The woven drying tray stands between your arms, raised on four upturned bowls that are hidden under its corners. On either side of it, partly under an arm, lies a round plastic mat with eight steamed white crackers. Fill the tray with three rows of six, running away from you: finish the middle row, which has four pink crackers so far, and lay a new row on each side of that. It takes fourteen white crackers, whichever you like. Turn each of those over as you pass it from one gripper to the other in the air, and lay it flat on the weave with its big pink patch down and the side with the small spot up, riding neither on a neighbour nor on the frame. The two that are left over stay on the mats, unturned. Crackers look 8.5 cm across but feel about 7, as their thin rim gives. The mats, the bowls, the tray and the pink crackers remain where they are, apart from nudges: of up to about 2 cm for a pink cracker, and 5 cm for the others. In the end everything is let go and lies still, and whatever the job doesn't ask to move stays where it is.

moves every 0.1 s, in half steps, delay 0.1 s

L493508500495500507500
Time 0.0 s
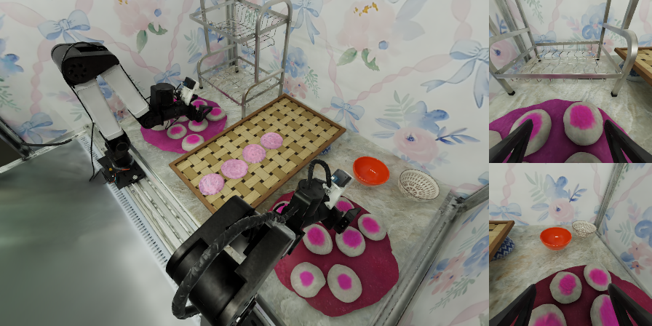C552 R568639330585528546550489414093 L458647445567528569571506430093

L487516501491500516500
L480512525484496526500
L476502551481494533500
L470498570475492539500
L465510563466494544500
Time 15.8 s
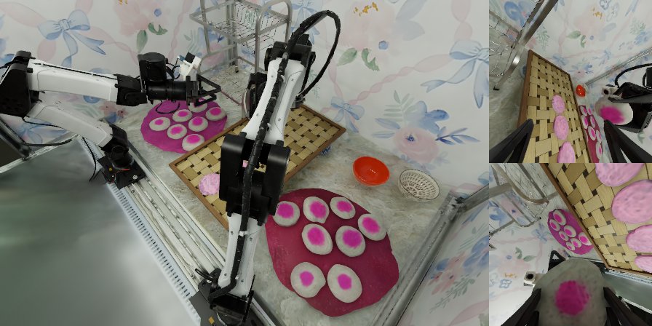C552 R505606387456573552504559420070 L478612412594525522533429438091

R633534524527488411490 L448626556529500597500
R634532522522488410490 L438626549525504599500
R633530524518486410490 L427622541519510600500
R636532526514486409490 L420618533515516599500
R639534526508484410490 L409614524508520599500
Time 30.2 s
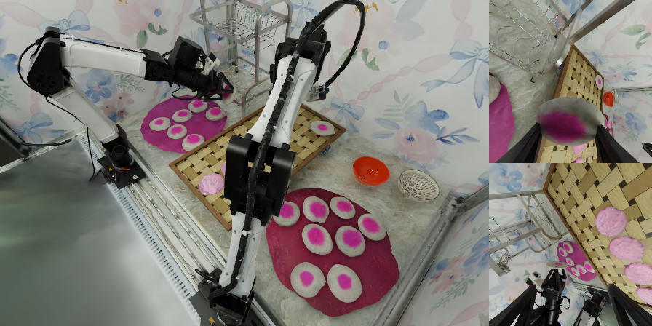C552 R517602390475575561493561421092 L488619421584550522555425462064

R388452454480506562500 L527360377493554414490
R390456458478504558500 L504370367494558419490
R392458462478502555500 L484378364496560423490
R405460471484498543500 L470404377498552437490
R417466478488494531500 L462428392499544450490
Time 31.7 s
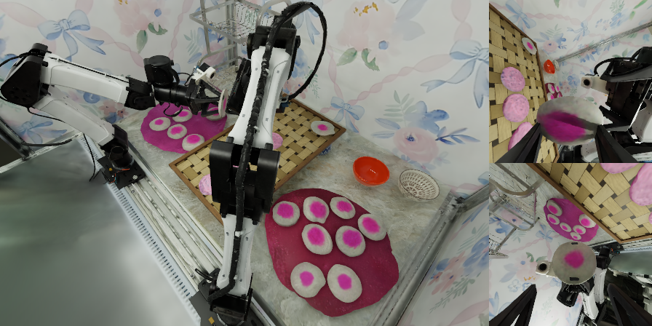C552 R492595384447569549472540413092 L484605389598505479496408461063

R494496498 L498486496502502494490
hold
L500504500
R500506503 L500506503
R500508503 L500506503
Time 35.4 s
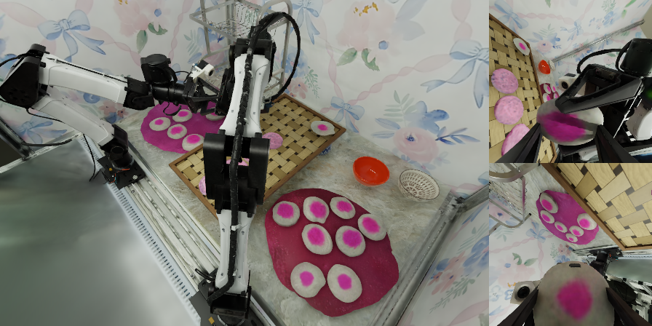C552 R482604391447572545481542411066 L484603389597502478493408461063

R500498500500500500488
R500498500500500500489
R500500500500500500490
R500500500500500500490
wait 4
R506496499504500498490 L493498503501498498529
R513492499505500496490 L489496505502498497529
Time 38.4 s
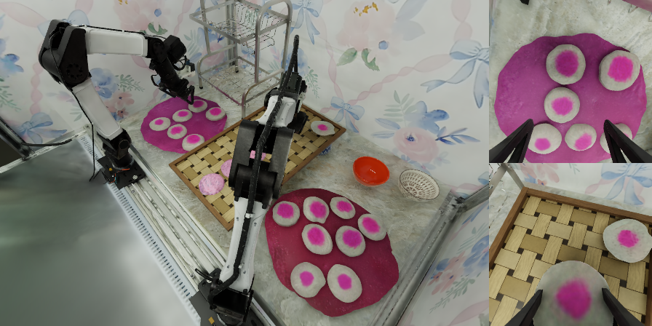C552 R543644408531578554587499451065 L436647448515597520585498447091

R548446539520504485490 L472524485487502515500
R536450528520504490490 L479514485489504512500
R530472514512506494490 L483508486491504509500
R524486507508506496490 L485506487493502510500
R523486506508506496490 L485506487494502508500
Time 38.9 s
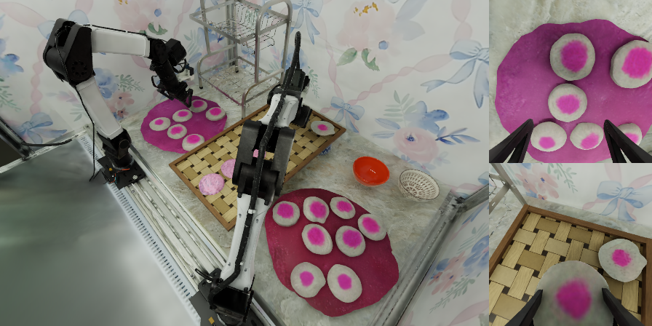C552 R546639412535573559587498451065 L434649448512598517585498447091

R523486506508506496490 L485506487494502508500
R521488505507504497490 L488504489494502505500
R515490506506504499490 L491504491495502504500
R508494506 L495502497
R501496506
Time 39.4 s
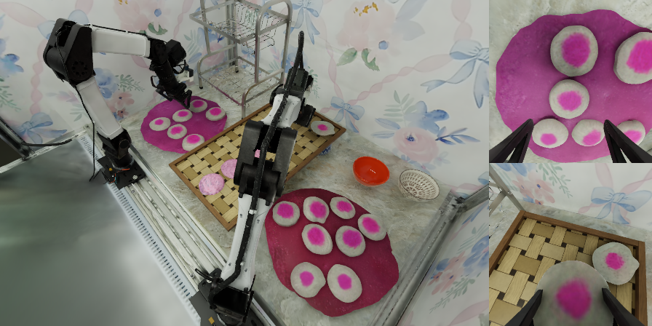C552 R549637413537571560586498449065 L432650446510598514584500446091

R496504502
R497506500
R497506500
R496504499
R498502499
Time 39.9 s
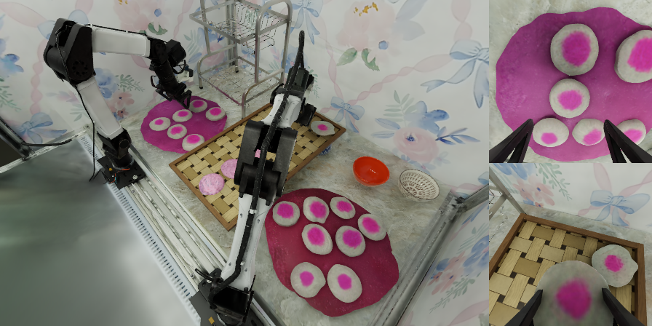C552 R549638413537570560586498449065 L432650446510598514584500446091

hold
hold
R509504519503500500490 L500514500492500501500
R522508538506502499490 L499530502483500503500
R535520557510502497490 L500546500475500507500
R540534561508504499490 L500556493470502508500
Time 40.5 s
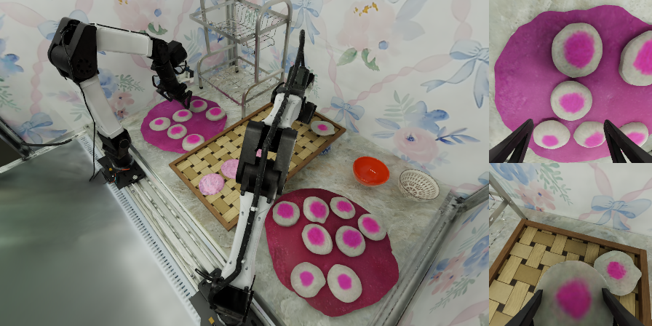C552 R551638419538568563586499449065 L432654448507599509585499447091

R540554551 L502558487471502506500
R536562546 L500556486473502507500
R524556525 L499544484479502505500
R512546511496502502490 L502532487483502503500
R504528501 L502518487487500501500
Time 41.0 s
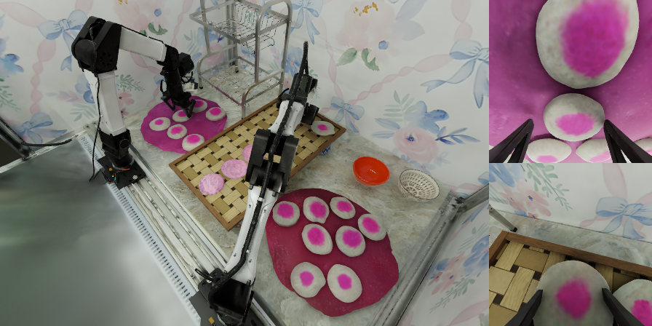C552 R557650428540567563585499447065 L431664448500600495584497446091

R504512501 L503510490490500500500
R503504500 L502506487493500500500
R502506497 L500504486493500500500
R502506497 L499504484493500500500
R502506497 L499504484493500500500
R502506497 L499504484493500500500
R502506497 L500504486493500500500
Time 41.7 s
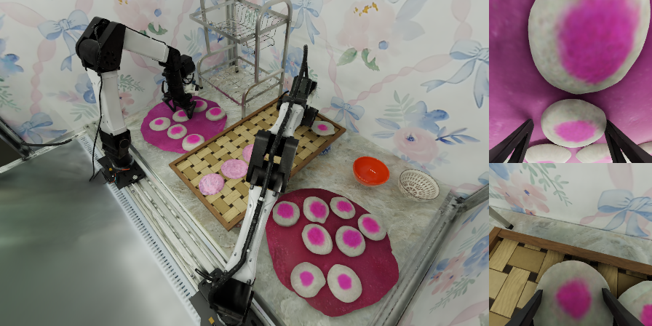C552 R558651428540567563585499447065 L432665448500600493584496447091

R502506497 L499504487
R502506497 L499504492
R502506497 L499504492
R501506498 L499504494
R500506497 L499502494
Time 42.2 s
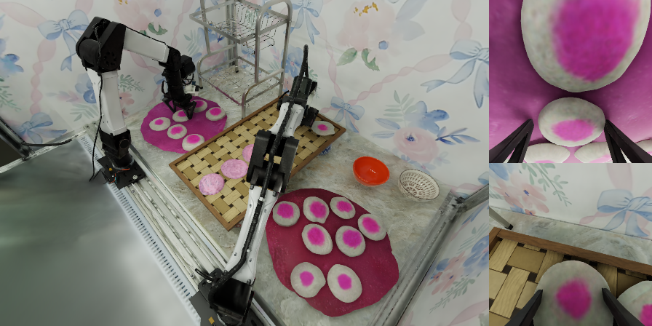C552 R558651428540567563585500447065 L432665447501600492584495447091

R498506499 L497502493
R498506499 L499502494
R498504499 L498502496
R498504499 L498502496
R498504499 L498502496
R498504499 L499502494
R498504499 L498502496
R498504499 L498502496
L498502496
R498504499 L498502496
R498504499497500500514 L498502496500500500462
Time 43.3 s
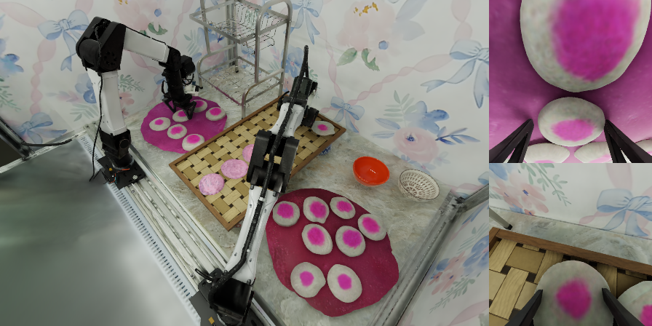C552 R558651428540567563585500447065 L432665447501600492584495447091

R498504499497500500513 L498502496500500500462
R498502499497498500509 L497502500502500501480
L498502503502500501490
L498502503502500501490
L498502503502500501490
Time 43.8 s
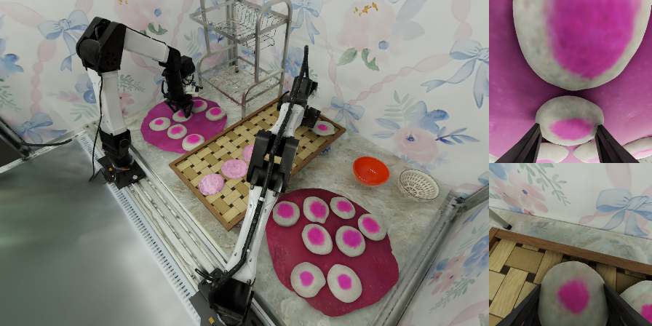C552 R558651428540567563584500446077 L432666446501600490584494447064

R488466496505498506500 L505472506512500494490
R477428494512500511500 L512442511523502489490
R450388474518502533500 L542400520540498472490
R427348455524506552500 L575358539557494455490
R410324440527510569500 L607342542563492439490
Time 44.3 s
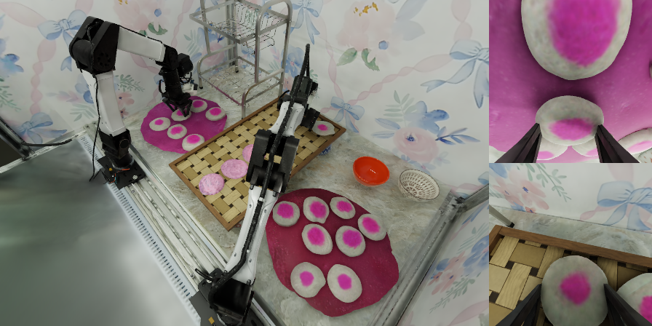C552 R554649424533572561583509445077 L434658445507600500584494446064

R405312440531514574500 L624346537560488430490
R401336436525516579500 L631362520547488423490
R396372428517516583500 L635366511541488419490
R394400424507516586500 L641360502533490413490
R394410422502516587500 L644348495527492407490
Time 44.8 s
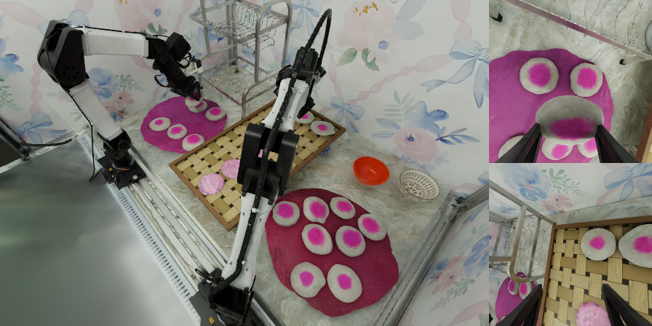C552 R537623413507574567563549440077 L453639444541588523581477446064

R397404424499518588500 L640342480521496402490
R395398423497518586500 L635338466513498399490
R397398421494520584500 L623336448505504400490
R397398421491518585500 L616332438501510400490
R397404421487518584500 L600332422494516402490
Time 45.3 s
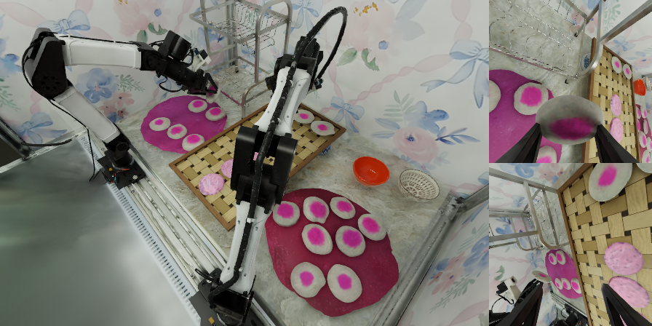C552 R521612402478574564524567430077 L474626433575563523563444447064

R395408423482516583500 L585334408489520401490
R397416424477514580500 L567336393486526406490
R397416424473514579500 L553334381482532408490
R398418430472512573500 L536340371479536416490
R397418434473508569500 L521350365478540420490
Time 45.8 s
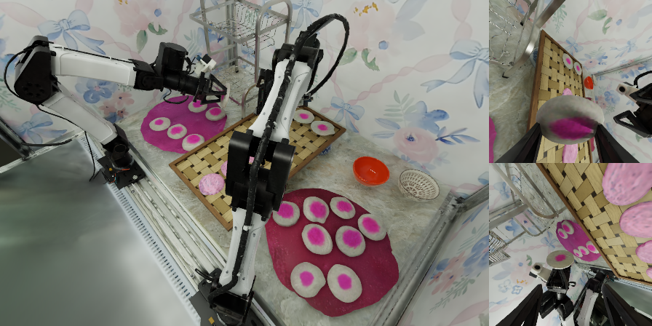C552 R506604391452568555484555418077 L485616411595533502530416454064

R408420446482504553500 L504376377484538437490
R422422454491500540500 L492400394488532447490
R434434465497496525500 L489410423496524458490
R439446471503492517500 L490414441502518462490
R452452478505492511500 L494410467506510465490
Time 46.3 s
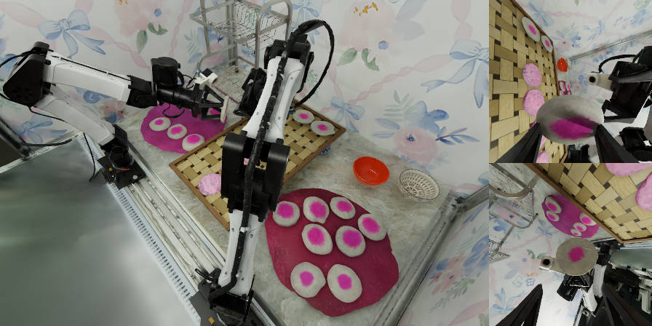C552 R495600386438562547471538412077 L484614391596519481510408463064

R465454480507494507500 L498410482507506466490
R477454481508496506500 L497414490506504467490
R483454483509498504500 L497416493508502469490
R483454483510496503500 L497418493508502469490
R483454483512496504500 L497418493508502469490
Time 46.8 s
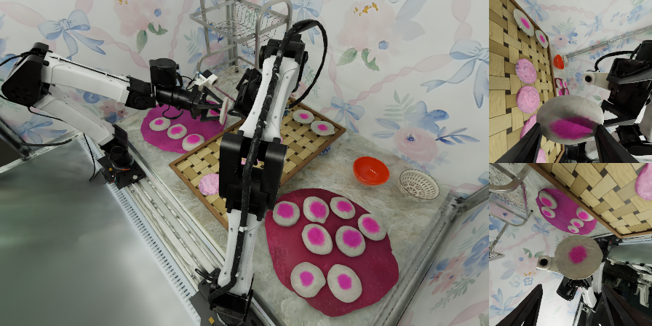C552 R492600386436562545471536411077 L484612390596516479508407463064

R484456484510496503500 L499424494508502471490
R487464488509498501500 L500442497506502477490
R492482494 L503460500503502485490
L503472500503502490490
R502510504 L503480502502500494490
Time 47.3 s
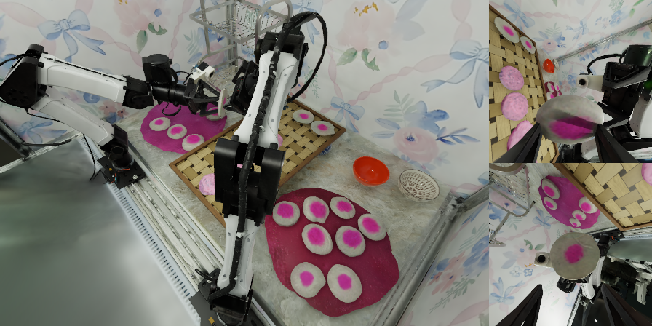C552 R490593383434558548472540413077 L484605389597506478497408461064

R504510505 L503486502
R504510505 L502492504
R504510505
R504510505
R504510505 L500504503
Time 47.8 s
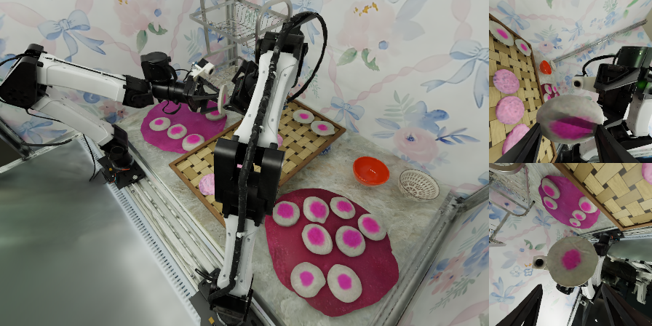C552 R490593384434558548472540413077 L484602389598504478495408460064

R502510504
R503510502
R503510502
R502508501
R502508501
R502508501
R502506501
